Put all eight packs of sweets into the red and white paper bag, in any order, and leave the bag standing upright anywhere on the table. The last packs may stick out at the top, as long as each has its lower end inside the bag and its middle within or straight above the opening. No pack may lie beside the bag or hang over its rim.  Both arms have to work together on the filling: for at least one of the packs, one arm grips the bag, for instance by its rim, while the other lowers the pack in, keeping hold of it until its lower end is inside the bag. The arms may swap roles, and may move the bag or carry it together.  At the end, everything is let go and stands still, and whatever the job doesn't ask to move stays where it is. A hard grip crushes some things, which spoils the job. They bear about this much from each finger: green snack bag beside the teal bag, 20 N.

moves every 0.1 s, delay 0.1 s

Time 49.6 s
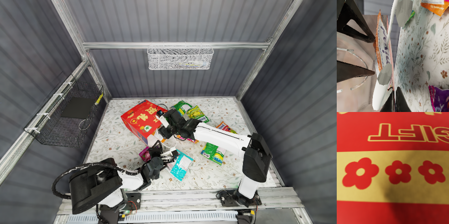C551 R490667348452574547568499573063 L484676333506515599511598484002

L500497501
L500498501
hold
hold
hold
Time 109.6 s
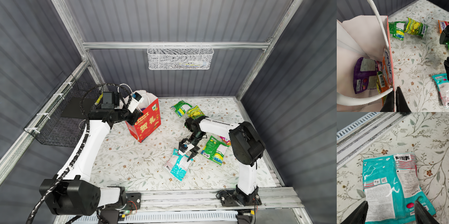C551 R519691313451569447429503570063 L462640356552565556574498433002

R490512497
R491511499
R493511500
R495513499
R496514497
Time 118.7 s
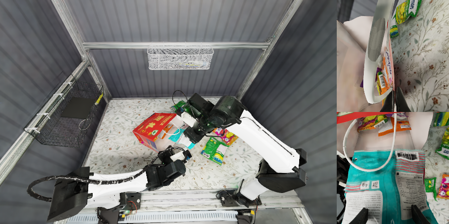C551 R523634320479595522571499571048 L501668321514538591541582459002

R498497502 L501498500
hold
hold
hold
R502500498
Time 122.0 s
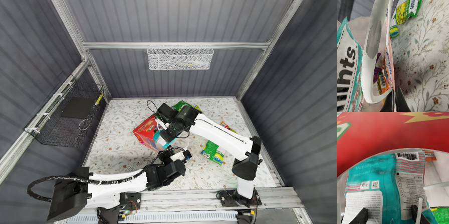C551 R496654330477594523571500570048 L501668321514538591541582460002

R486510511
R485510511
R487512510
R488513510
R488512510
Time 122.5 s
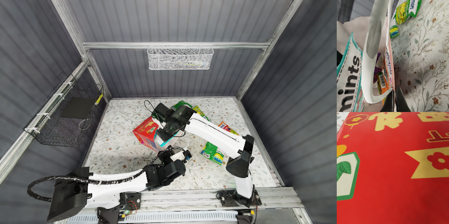C551 R492656332476594524571500570048 L501668321514538591541582460002

R488511510
R489511509
R491511508
R493510506
R494511506
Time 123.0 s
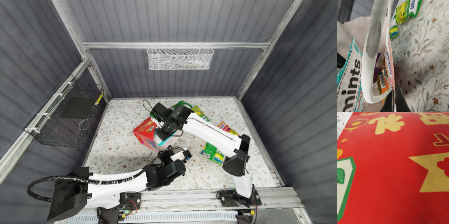C551 R490657333476594524571500570048 L501668321514538591541582460002

R494512505
R494512505
R495512505
R496512503
R498507502
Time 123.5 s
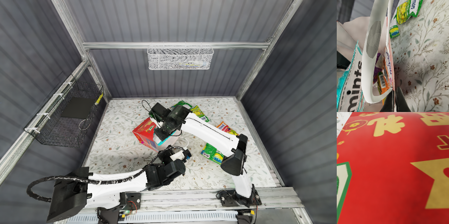C551 R489658334476594524572500570048 L501668321514538591542581460002

R499504501
R499503501
R500502500
hold
hold
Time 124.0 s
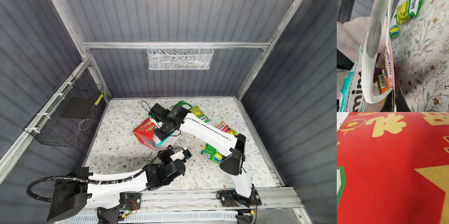C551 R489659335477594524572500570048 L501668321514538591542582460002

hold
R500501500500501500516
R500500500500501500516
R500500499499500500511
R496500495
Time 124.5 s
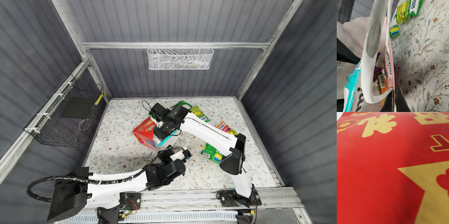C551 R490659336479594526573498568062 L501668321513538591542582460002

R496500495
R496499495
R496499495
R496499495
R497499496
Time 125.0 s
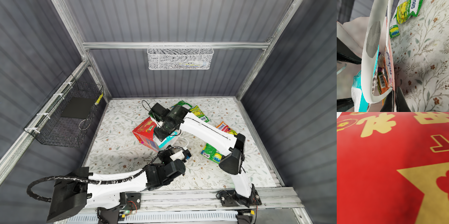C551 R490660336479594526573498568063 L501668321513538591542582460002

R497499496
R497499496
R497499496
R497499496
R497499496
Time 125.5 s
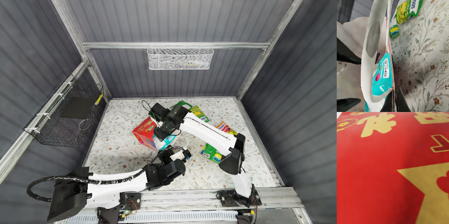C551 R490660336479594526573498568063 L501668321513538591541582460002

R497499497
R502490493501499504500
R507480488503499506500
R514469483505499508500
R520457477506499508500
R523448475507498509500
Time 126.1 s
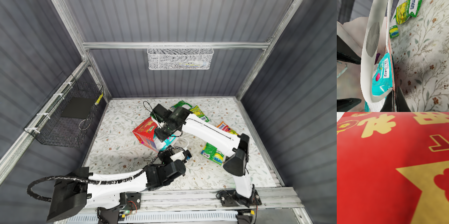C551 R491659334476594526573500568063 L501668321514538591541582460002

R529444477508499507500
R537450482508501504500 L498501501
R547460488507504499500
R543476494505505495500
R546479492504505494500
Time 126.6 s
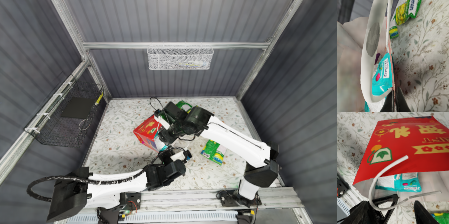C551 R495642324462588527569507572063 L501668321515538591541582459002

R550478490504505493500
R557472486504505494500
R550475491505505494500
R554484503506506495500
R557496516506506495500
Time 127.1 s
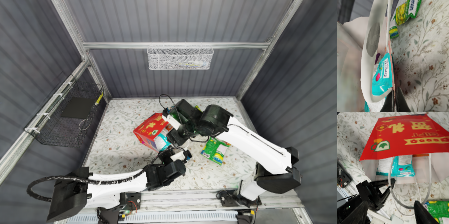C551 R504634318461588528569508572063 L501668321515538591541582459002

R561501524506506495500
R559500534509506497500
R552499536511504499500
R548502536511503499500
R537500527509502498500
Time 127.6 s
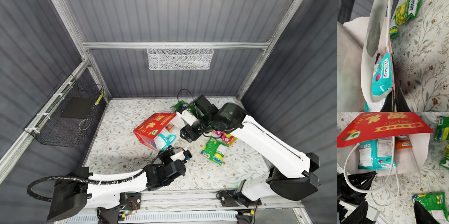C551 R519636325463588529572507569063 L501668321515538591541582459002

R532502529510502498500 L494492505497499497498
R531505533510502499500 L488483510493499493498
R535510538510502499500 L483474514490499490498
R532504530509503498500 L487478511491500491498
R525505530510502498500 L489479509491501492498
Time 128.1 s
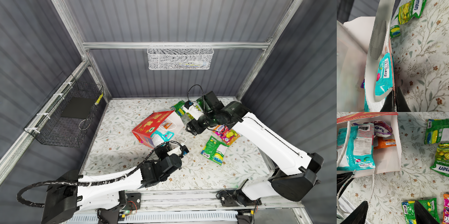C551 R528642338461586533573507567063 L497663324515541590548576457002

R520509532510502498500 L490479510489503491498
R521518539509503498500 L487473513488503488498
R522514533507504497500 L491479509490503491498
R518517534507504496500 L492481507490504491498
R515519535507504497500 L491480509489505490498
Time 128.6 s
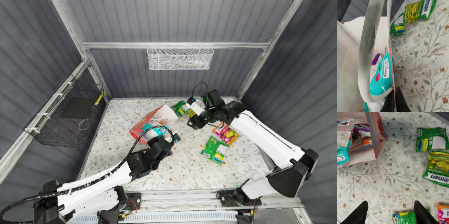C551 R530647349458582538573506568063 L491656330518549585557565451002

R515524540507504497500 L488475513488505487498
R517520532505504496500 L493481507490505490498
R518520534506505496500 L494483506490506490498
R516519536507505497500 L492483508489507489498
R516523541507505497500 L488480512487507487498
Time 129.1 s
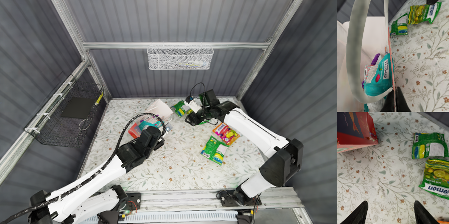C551 R528654360455580541573506568063 L484650336522555581566552446002

R518520533505505496500 L494485506490508490498
R519520533505505496500 L495487506490509490498
R518517535506505497500 L494487509490509489498
R517521541507506497500 L490485513488509487498
R518515534506506496500 L498490507491509490498
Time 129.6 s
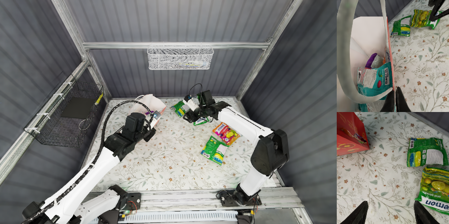C551 R528664372454578543574506567063 L475645343529560575574535443002

R517512536507506497500 L498491507491510490498
R517508540508505498500 L495492509490510490498
R517510547509506499500 L490490514488510487498
R519508537508506497500 L498493508491510489498
R519511536507506497500 L497496508491510489498
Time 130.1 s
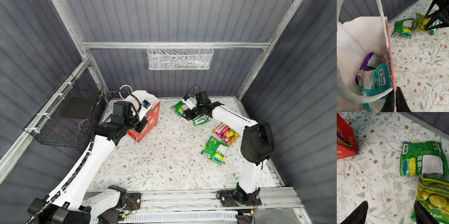C551 R527674383453576545575507566063 L467641351537563568578519441002

R517509539508505497500 L495496509490510488498
R516511545508506498500 L491496513489510486498
R519510537507506497500 L497498508491510488498
R521509532506506496500 L506499500494510492498
R520504529506506496500 L512499495497510495498
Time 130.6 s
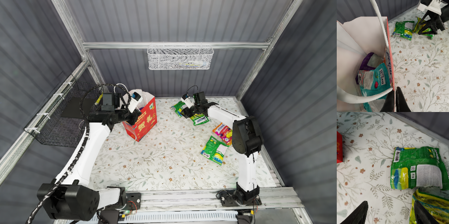C551 R526682394452573548575506566063 L459640357544565562580504440002

R519501530506506497500 L512500494497509496498
R520502527505506496500 L512500494497509496498
R522504523504506496500 L512500494497508495498
R522503520504506496500 L513500494497508495498
R522502518504506496500 L512500493497508495498
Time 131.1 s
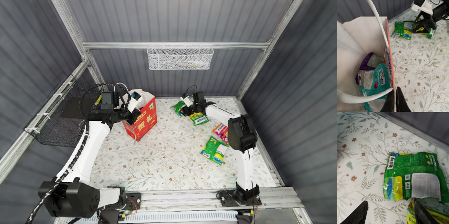C551 R525685401451571550575506566063 L459640358545565561578504438002

R522501518504506495500 L512500493497507495498
R522500519504506495500 L511500493497506495498
R522500519504506495500 L511500493497505494498
R523500516504506495500 L510500493497504494498
R523499513503506495500 L509500494497503495499
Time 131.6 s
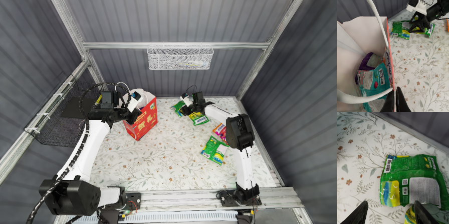C551 R525687404450570551575506565063 L460640358547565559576503435002

R523498511503506495500 L506500495498502496498
R522498511503506495500 L503499498
R523498511503506495500 L501499499
R523498510502506495500
R521499509502506495500
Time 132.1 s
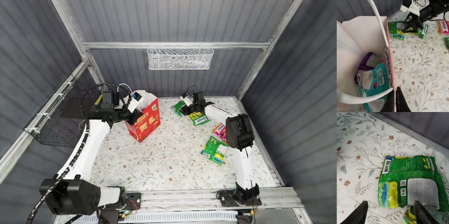C551 R526687405451569552576505565063 L462640356551565556574499433002

R515498507502504496500
R508498503501502497500
R502498500
R500497499
R499498499
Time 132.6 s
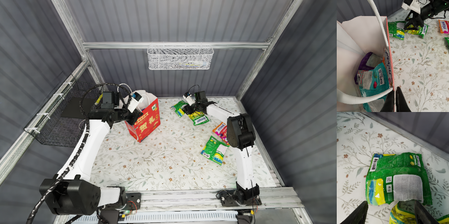C551 R531687407456570556579501562063 L462640356552565556574499433002

R499498499
R499498499
R499499498
hold
hold
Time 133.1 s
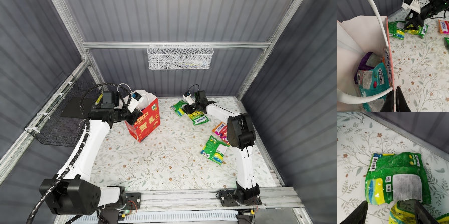C551 R531687407456571556579501562063 L462640356552565556574499433002

hold
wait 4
R497509508500502500528
R494519516500503500528
R495519517500503500514
R495530517499503500500
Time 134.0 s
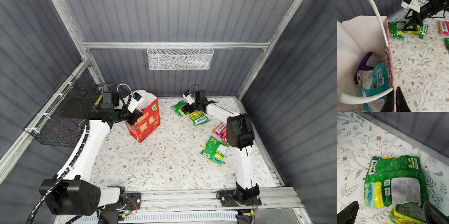C551 R531686410456569557579500561091 L462640356552565556575498433002

R495534514498503499500
R493531516499504500500
R494522513500503500500
R494520509
R494518507
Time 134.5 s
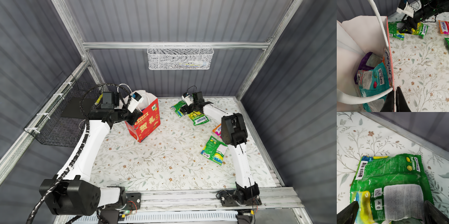C551 R530695414458571557580500559091 L462640356552565556575498433002

R494519507
R494520506
R495521505
R495523504
R495526503
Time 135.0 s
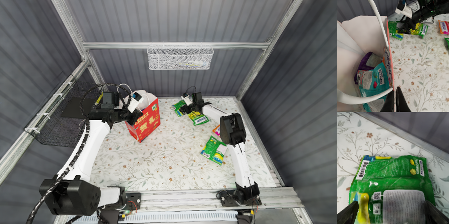C551 R529696416457569558580500559091 L462640356552565556575498433002

R496527502
R497525501498502499500
R498523500497502499500
R498521499497502499500
R498520499497502500500
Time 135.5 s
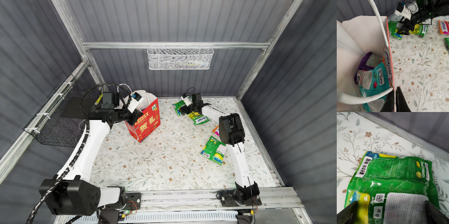C551 R529698417457569559581499559091 L462640356552565556575498433002

R498520499497502500500
R498520499497502499500
R498519498497502499500
R500518496496501499500
R502514495496501499500
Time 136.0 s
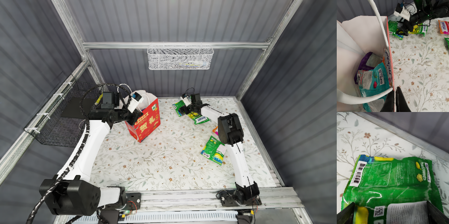C551 R528699418458568560581499558091 L462640356552565556575498433002

R502512495496500499500
R502511494496500499500
R502511494496500499500
R502511494496500499500
R502510494496500499500
R502510495496500499500
R502510495496500499500
R502509495497500499495
R502509495497500499495
R502509495497500500492
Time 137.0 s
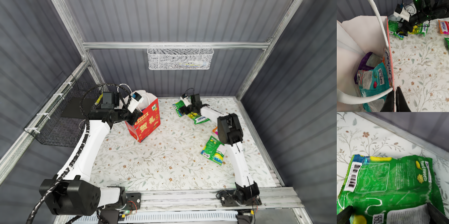C551 R528700418459568560582498558088 L462640356552565556575498433002

R501509494497500500492
R501509494497500500492
R501509494497500500492
R501508495497500500492
R501508495496500500492
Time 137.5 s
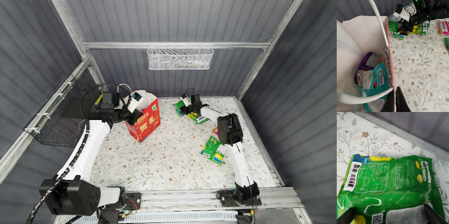C551 R528700418459568561582498558079 L462640356552565556575498433002

R501508494496500500495
R501507495497499500495
R501507495497499500506
R501507495497499500500
R501507495497499500500
R501507495497499500500
R501507495497499500500
R500507495497499500500
R501507495497499500500
R501507495497499500500
R501499495497499500500
R501491495497499500500
R501476495497499500500
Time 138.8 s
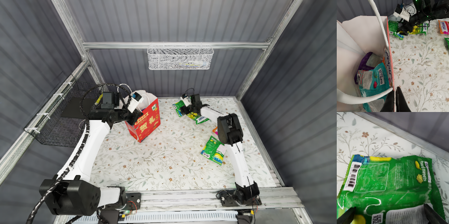C551 R528700418459568561582498558079 L462640356552565556575498433002

R501462495497499500500
R501449495497498499500
R500436495498497499500
R499422498501496499500
R496424506507496502500
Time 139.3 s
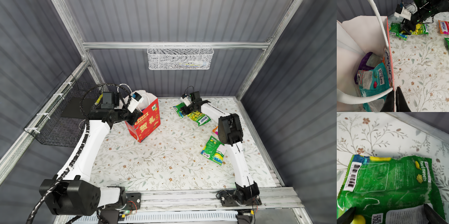C551 R530698413463579548582504557079 L462640356552565556575499433002

R494431512512497503500
R497435502512496503500
R499428493512495502500
R497425499515495503500
R495418507519495505500
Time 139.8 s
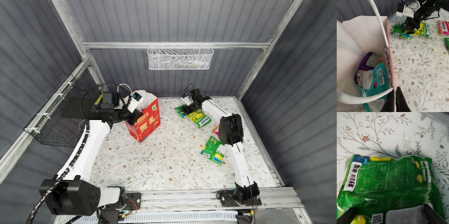C551 R531696407465585540582507557079 L462640356552565556575499433002

R491414518523495506500
R490418521523495507500
R490421521523495507500
R490422521523495507500
R490424521522496506500
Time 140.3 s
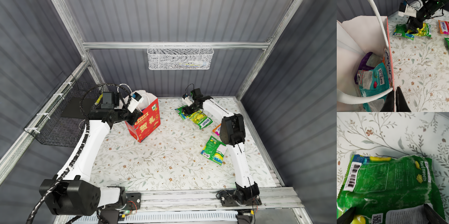C551 R532694404465586537581507558079 L462640356552565556575499433002

R494423509519496505500
R496438506515498504500
R500451490509498502500
R504467477503498500500
R507479465499497498500
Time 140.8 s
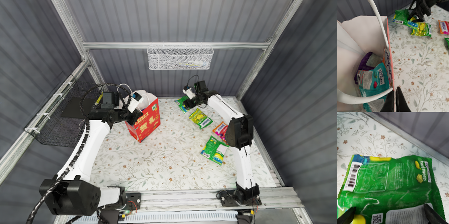C551 R532672404461578548578501562079 L462640356552565556575499433002

R504485473
R504482472499497499500 L509501493504500504499
R504480470499497499500 L518501485507500508499
R507480461497497498500 L524503478510500511499
R504483469498498498500 L517502485508499509499
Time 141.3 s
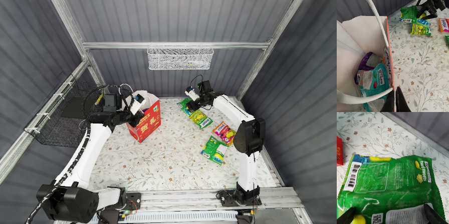C551 R535666393462581544577501564079 L466640352550565558573504432002

R504482469498498498500 L512504491510497510499
R505484467497498498500 L511507496512495511499
R508486460495497497500 L514509493514494514499
R507489469496498497500 L508508499511494512499
R506486468497498498500 L507509500511493511499
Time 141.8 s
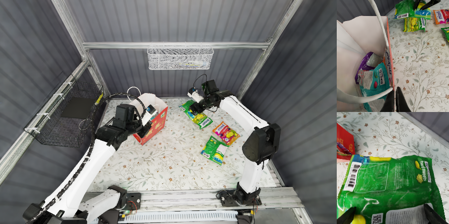C551 R538658380462583541575501567079 L476642341545564562568520430002

R507487465497498497500 L509512499512493512498
R509487458495497496500 L514515494514493514498
R506489468496498497500 L507512500512493512498
R507488468496498497500 L506514501511492511498
R509490465495498496500 L507517500512492512499
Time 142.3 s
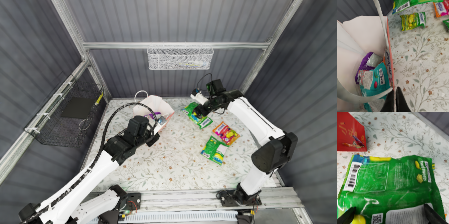C551 R541650368462585537572502569079 L484645335539561569564536432002

R510490458494498496500 L511521495514492515498
R508492466495498496500 L505517500512492512499
R506491465495498496500 L503519501512491512499
R504493464495498495500 L505521499512491513498
R503491458494498495500 L508526495514491516498
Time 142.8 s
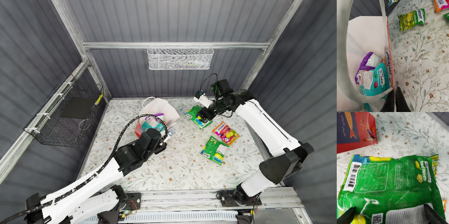C551 R543644355463587533570503571079 L491650329534556576558551437002

R504492468496499496500 L503521501511490513498
R498493468495500495500 L502523502512490513498
R492496468494500494500 L503526500513491513498
R485495463493500494500 L505532496515491516498
R490495473496501496500 L500525500512490513499
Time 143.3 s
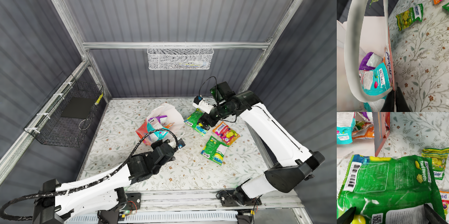C551 R540640341465590525565504576079 L499657323528549583550566444002

R488495477497503496500 L498526501512490513499
R483495478497504496500 L498529499513491514499
R475496476496503496500 L499534497514491516498
R480499483497503496500 L496529500512490513498
R484505489496505495500 L490519504509490509498
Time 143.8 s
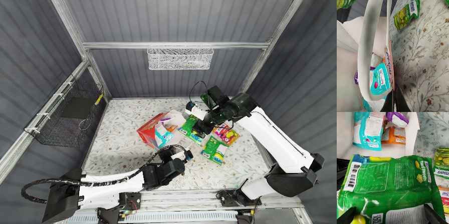C551 R531635329465591521561505579079 L505666319523541588541578453002

R487510494495506494500 L486512507506491506498
R485510495496505494500 L484509507505492506498
R486509495496504495500 L484509507504491505499
R489507497497504495500 L484509507504491505499
R492507499498504496500 L484509507504491505499
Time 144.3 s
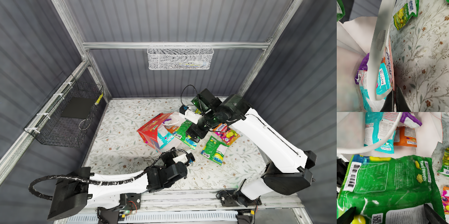C551 R525635323468593518561506579079 L506668318521539590539580456002

R493508500498504496500 L484508507504492505499
R493509500498504495500 L484507506503492505499
R492508500498504495500 L485504505503493504499
R491508501498504496500 L487503504502494504498
R494509502499504496500 L489502503502495503498
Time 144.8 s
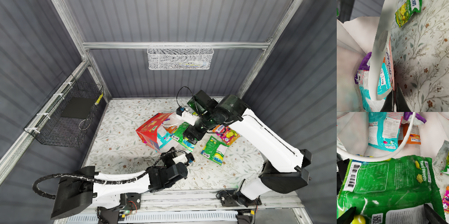C551 R522635321469594516561506579079 L504669319517537591539582459002

R497509504499504496500 L493500502501497503498
R498509505499504496500 L496499501
R499509506499504496500 L499498500
R498509506499503496500 L500498499
R498508506500503496500
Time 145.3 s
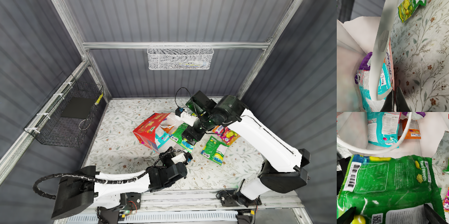C551 R521635320469594516561507579079 L502670320513536592540583461002

R498507505500503497500 L501498499
R500504503 L501498499
L501498499
L502498499
L502498499
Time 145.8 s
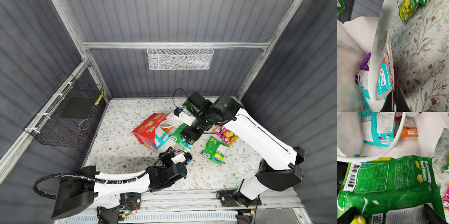C551 R520637322472595516564505577079 L502670320513536592540583462002

L502498500
L502498500
L502498500
L502498500
L502498500
L502498500
L502498500
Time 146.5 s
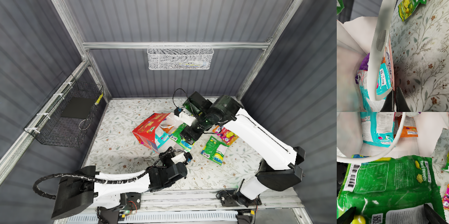C551 R520637322473595516564505577079 L502670320512537592539584461002

L502498500
L502498500
L502498500
L502498500
L501498500
R491512503500499500500 L501498500
R483524506501499499500 L501498500
